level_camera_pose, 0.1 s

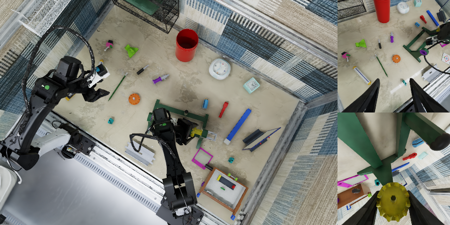R 115 1081 118, 77 62 13, 26 -50 83, 57. L -266 947 282, 57 79 20, 47 -12 -88, 61. Camera 1189, 0 98 18, 100 0 0
R529770280577562513526450583057 L434737321557579520547488412061

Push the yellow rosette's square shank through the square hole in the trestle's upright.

R529770279577563513526450583015 L434737320558579520547488412060
